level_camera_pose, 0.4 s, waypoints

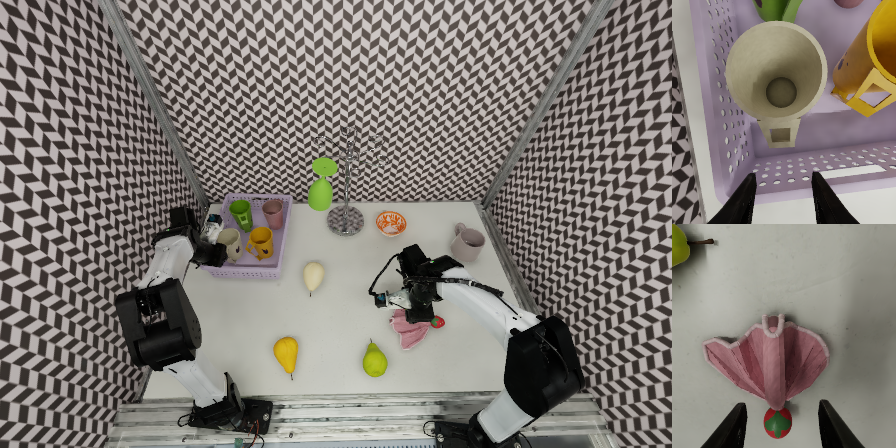R 224 795 331, -2 100 4, 0 -4 100, 49. L -357 763 491, 6 91 42, 99 1 -15, 43. Camera 879, 1 77 63, 100 -1 0
R556699333498600504500496600049 L411691373506591542599501485043

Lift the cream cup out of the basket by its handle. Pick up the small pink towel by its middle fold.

R557699330501600499498501600049 L410691373506591541599500485043
